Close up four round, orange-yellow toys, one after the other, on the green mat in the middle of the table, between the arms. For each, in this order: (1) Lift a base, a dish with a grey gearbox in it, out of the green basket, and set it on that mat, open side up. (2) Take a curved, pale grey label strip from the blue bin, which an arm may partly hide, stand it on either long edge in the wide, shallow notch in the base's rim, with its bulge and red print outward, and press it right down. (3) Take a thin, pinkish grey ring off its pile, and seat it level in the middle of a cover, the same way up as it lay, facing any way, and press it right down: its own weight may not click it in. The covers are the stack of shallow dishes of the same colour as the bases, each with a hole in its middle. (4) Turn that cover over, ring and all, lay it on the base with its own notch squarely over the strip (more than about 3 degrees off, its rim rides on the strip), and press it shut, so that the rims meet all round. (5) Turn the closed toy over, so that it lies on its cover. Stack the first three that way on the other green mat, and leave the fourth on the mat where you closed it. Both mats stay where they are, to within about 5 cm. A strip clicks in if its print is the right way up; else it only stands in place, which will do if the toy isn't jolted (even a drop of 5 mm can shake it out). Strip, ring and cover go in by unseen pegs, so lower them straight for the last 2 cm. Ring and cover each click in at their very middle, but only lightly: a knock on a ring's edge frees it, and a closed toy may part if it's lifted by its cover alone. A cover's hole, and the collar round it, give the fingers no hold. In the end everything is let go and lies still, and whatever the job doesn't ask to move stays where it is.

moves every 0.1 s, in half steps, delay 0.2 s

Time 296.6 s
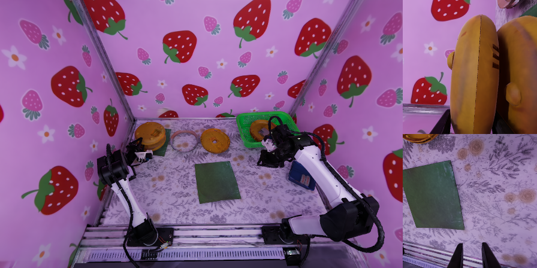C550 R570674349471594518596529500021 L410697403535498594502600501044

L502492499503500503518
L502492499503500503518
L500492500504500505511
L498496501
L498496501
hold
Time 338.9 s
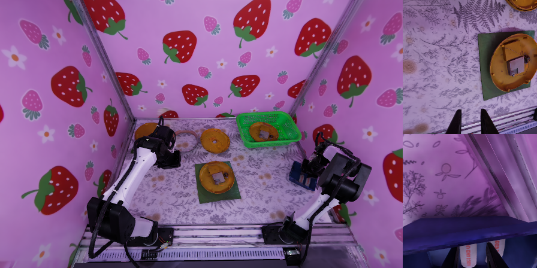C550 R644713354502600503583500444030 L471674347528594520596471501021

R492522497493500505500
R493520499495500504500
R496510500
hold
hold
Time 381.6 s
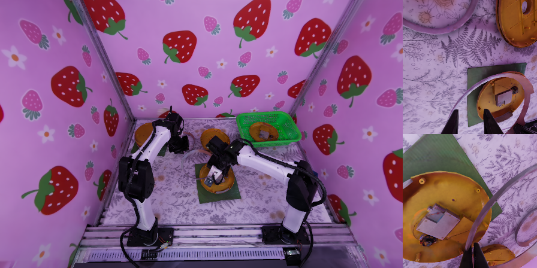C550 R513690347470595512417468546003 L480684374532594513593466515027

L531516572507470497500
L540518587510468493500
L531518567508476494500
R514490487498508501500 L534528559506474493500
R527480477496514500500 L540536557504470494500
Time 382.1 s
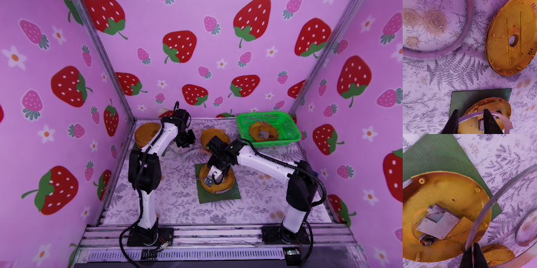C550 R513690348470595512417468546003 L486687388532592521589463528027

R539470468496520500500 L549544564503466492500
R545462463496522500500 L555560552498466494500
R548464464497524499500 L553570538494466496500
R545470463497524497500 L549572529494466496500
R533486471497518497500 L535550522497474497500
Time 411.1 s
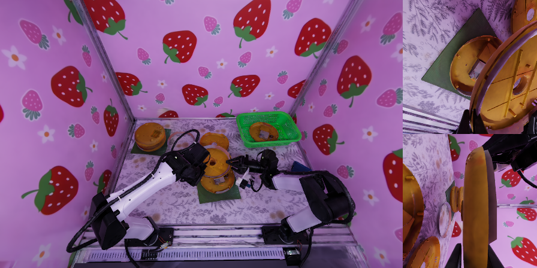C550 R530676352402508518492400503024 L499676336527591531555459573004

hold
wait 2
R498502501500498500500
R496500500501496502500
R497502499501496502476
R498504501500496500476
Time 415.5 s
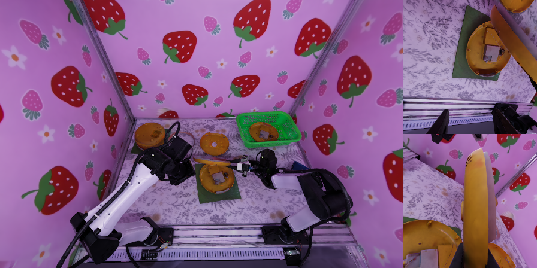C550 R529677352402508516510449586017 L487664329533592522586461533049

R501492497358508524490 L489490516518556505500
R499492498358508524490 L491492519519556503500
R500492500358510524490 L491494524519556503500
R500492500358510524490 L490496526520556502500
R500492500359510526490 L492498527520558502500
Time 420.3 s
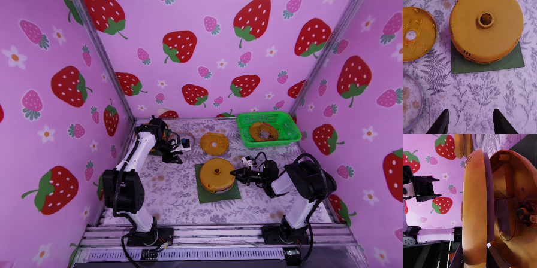C550 R537696347403513518512599494017 L475675358558582502504500400049

R496506500512494503490
R496508500512494503490
R496502500512494503490
R497500499510496502490
R497498499507496501490
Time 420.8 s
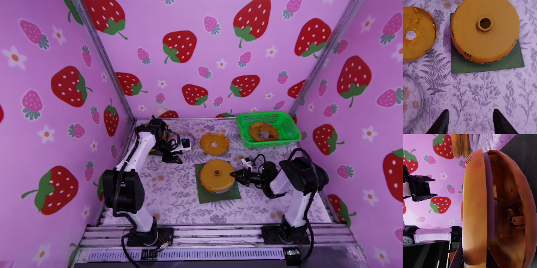C550 R538699347402512518512599496017 L475675358558582502504500400049

R497498499505496502490
R497498499504496500517
R497498499504496500517
R497498499504496500515
hold
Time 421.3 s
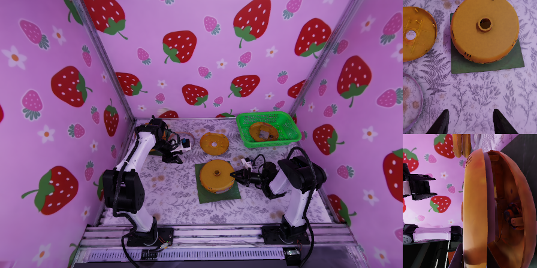C550 R538700347402512518511599497018 L475675358558582502504500400049

hold
hold
R498502501501498497500
R501506502498500496500
R503506501497500493500
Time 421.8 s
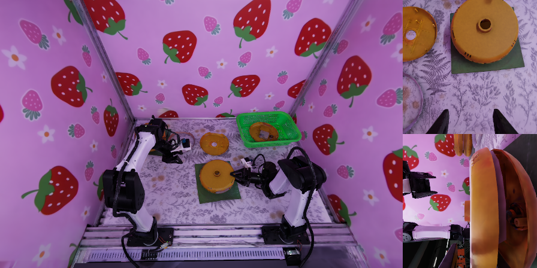C550 R537699347402511516511599499033 L475675358558582502504500400049

R504504500497500493500
R505500502499500492500
R505500502499500492500
R506504499499500492500
R506504499499500492500
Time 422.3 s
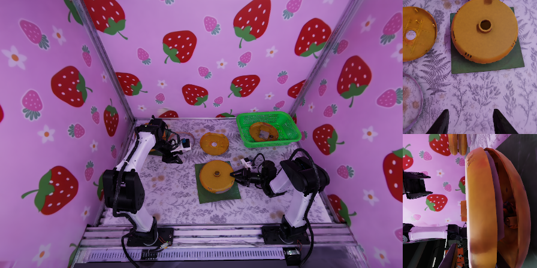C550 R538701347402515515515599497033 L475675358558582502504500400049

R511502500499500492500
R513500501499502492500
R515498500499502492500
R516498497499500492500
R515500496499500492500
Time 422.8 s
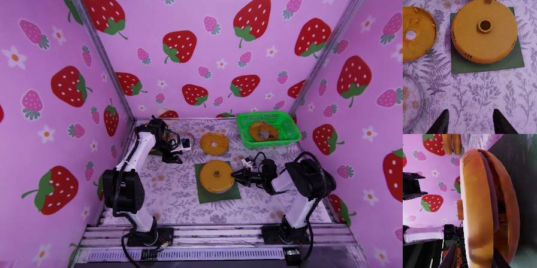C550 R539702347403520515520598496033 L475675358558582502504500400049

R515500496499500492500
R514500492498498494500 L527510497
R513500494498498494500 L554522494
R511498495 L570530490
R510496493498498496500 L575534487
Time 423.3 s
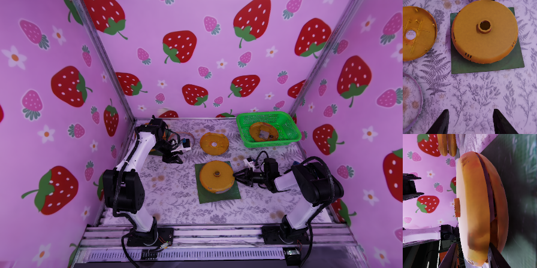C550 R542703347404525515524597496033 L477676358558582502504500400049

R510494493498498496500 L573528493502494499500
R508492494 L570522496504494498500
R509492496500500496500 L573522497506494498500
R510492493 L575524498506492498500
R511492495498500496500 L574526499506492498500
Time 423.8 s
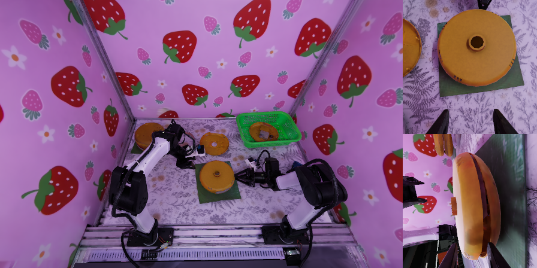C550 R544703347405528515527596495033 L492683354557582498501497400049

R512494497 L576526500506492498500
R512494497498498496500 L574530501504492498500
R511494495498498496500 L570534500502492499500
R507492495 L547528504502492499500
R503492492 L539522505502492499500
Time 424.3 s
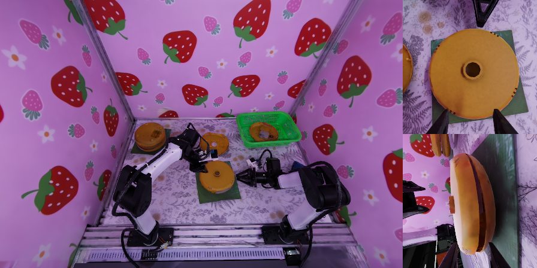C550 R547703346406530515530595494033 L508687351557582499501499400049

R501492493 L535518505504494498500
R500490496 L534520503502494499500
R499490498 L533520501
R499488498 L527518502
R499490498 L521514504
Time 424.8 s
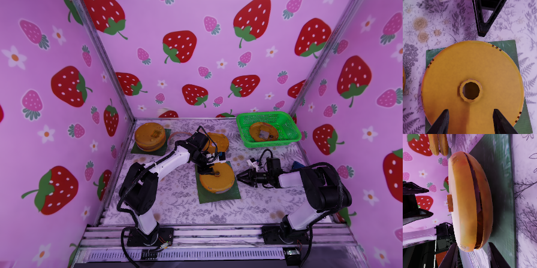C550 R547703346406532514531595494033 L516691350557582500503499400049

R499494498 L520512502
L519510503
L520510502
L517510504
L512508503
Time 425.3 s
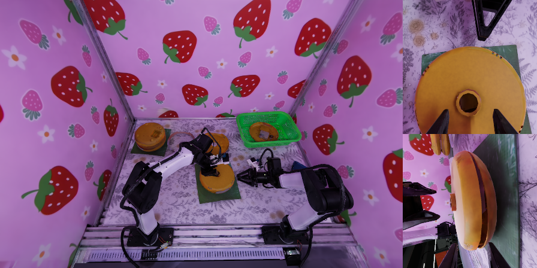C550 R547702346406531514531595495033 L520693350557582500504498400049

L509504505
L505502507
L504502505
L504502505
L504502505
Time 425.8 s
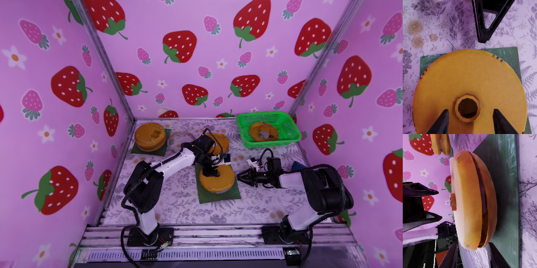C550 R547702346406531514530595495033 L521694350557582501504498400049

L503504503
L503504501
L499504498
L499504498
L499504498
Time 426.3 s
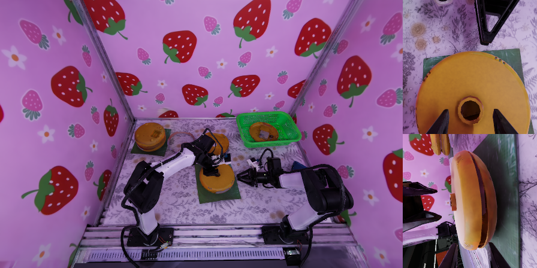C550 R547702346406531514530595494033 L522694350558582502504500400049

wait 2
L499520498
L499538498
L499544498
L501536502
L505520507
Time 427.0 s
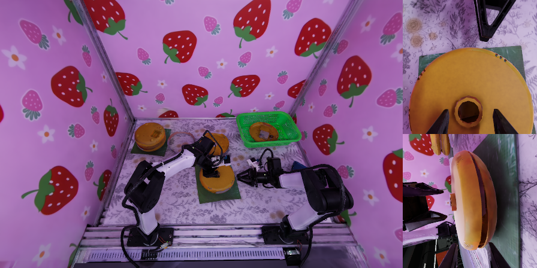C550 R547702346406531514530595494033 L521698350557582501505499400049

L506512508505502496500
L506512508
L504516505
L502512504
L501506502
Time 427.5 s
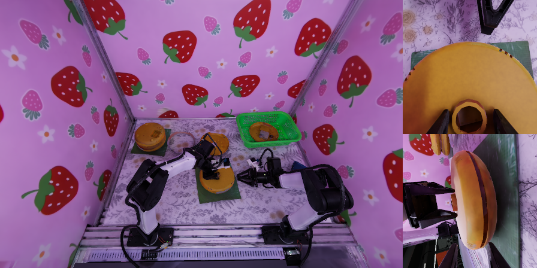C550 R547702346406531514530595494033 L522703350557582502505499400049

L499506498
L497506499
L497506499
L497506497
L497506497
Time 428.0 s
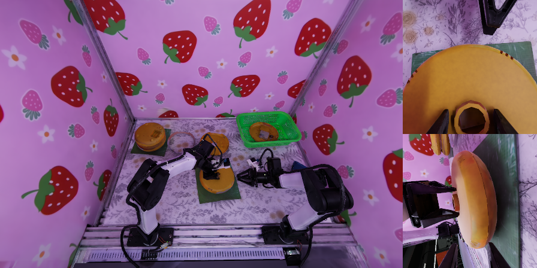C550 R547702346406531514530595494033 L522703350558581503505500400049

L498506496
L498486496
L497466497
L497448497
L499428498
L503432503
L503442503505500496500
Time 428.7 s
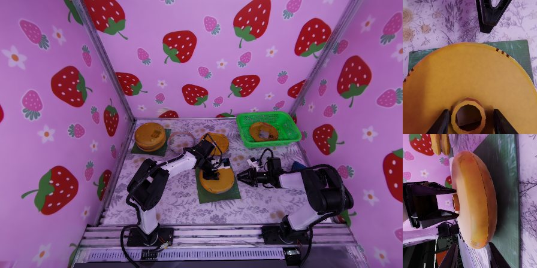C550 R547702346406531514530595494033 L521702349556583500504498400049

L501454502507500495500
L503454503507500495500
L504454505508500494500
L505454507508500494500
L506456508510500493500
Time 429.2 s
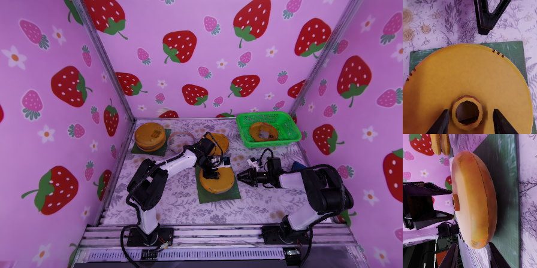C550 R547702346406531514530595494033 L521700349555583499504496400049

L506466508508500494500
L502484506
hold
L500506500
L500506500
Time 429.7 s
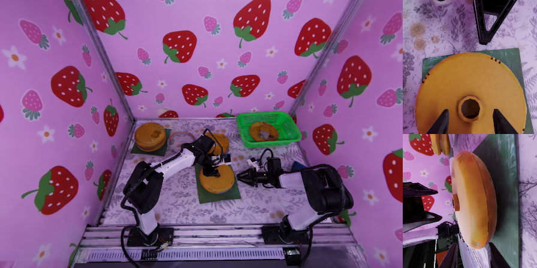C550 R547702346406531514530595494033 L522694350558582502504500400049

L500506500
L500506500
L500506500
L500504500
L500504500
L500504500
L500504500
R511492500 L486502497489490496509
R521482498 L471500497481480491509
R530472498502502495487 L459496491472472486505
R529462496504500489487 L449490492465466480500
R524458494506502478492 L452476490466464476500
R524464494503504466500 L458472488465464474500
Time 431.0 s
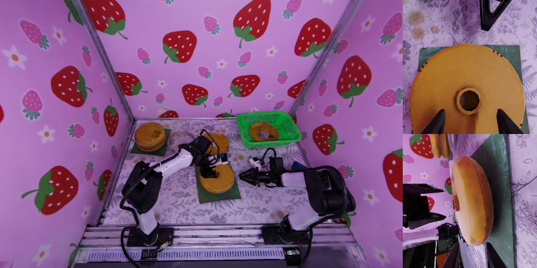C550 R550700347407532516531595494024 L517696350558581501512492401058

R525472493500506454500 L461474484465464474500
R530478494497506447500 L462478484462464473500
R531484491493506444500 L462480484462464473500
R532486484492504440500 L463482485461466471500
R535486481491502439500 L465482485461466471500
